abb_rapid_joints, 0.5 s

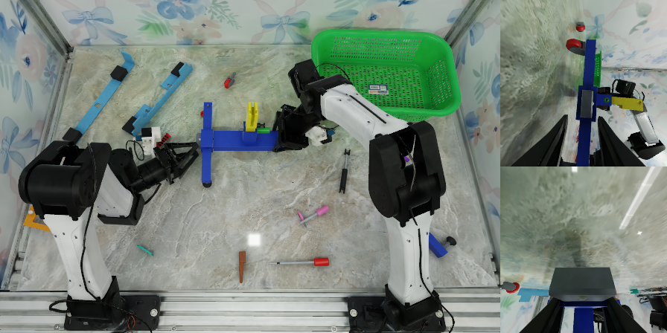R joints 22 130 101 -50 -27 113, 411 -59 44, -3 47 -88, -100 -3 1, 46. L joints -3 126 30 84 51 -77, 377 154 55, 57 -81 -13, 5 -13 99, 43. Camera -2 0 844, 39 1 -92, 0 -100 -1
T_ROB_R: MoveAbsJ [22.2,129.7,100.8,-50.4,-26.5,112.6], vmax, fine, tool0;
T_ROB_R: g_MoveTo 45.9;
T_ROB_L: MoveAbsJ [-3.1,126.4,29.7,84.1,50.8,-77.3], vmax, fine, tool0;
T_ROB_L: g_MoveTo 43.2;

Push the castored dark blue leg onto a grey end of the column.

T_ROB_R: g_MoveTo 0.4;
T_ROB_L: MoveAbsJ [-2.6,124.8,28.5,85.0,51.3,-76.2], vmax, fine, tool0;
T_ROB_L: g_MoveTo 43.4;
